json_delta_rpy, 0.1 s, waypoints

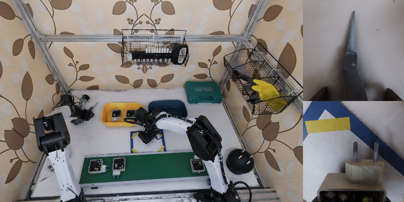R 328 -1 39, 14 11 -98, 64 -77 0, 59. L 549 377 14, 53 -29 -80, -47 -88 1, 69. Camera -107 30 867, 65 -7 -76, -9 -100 2

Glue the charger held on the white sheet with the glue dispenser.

{"right": {"position": {"x": -0.8, "y": -0.5, "z": -24.9}, "rotation": {"roll": -0.8, "pitch": 0.9, "yaw": -0.1}, "grip": 0.19}, "left": {"position": {"x": 0.1, "y": -0.2, "z": 0.3}, "rotation": {"roll": -0.1, "pitch": 0.3, "yaw": -0.1}, "grip": 0.72}}
